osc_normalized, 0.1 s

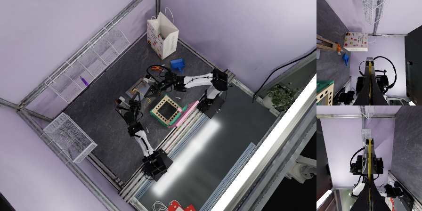R 303 45 300, 26 97 -1, -2 0 -100, 2. L 351 68 299, 51 -86 -1, 2 0 100, 2. Camera -11 290 1498, 18 -20 -96, -74 -67 0

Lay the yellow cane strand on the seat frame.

[0.000, 0.000, 0.000, 0.000, 0.000, 0.000, 1.00, 0.000, 0.000, 0.000, 0.000, 0.000, 0.000, 1.00]
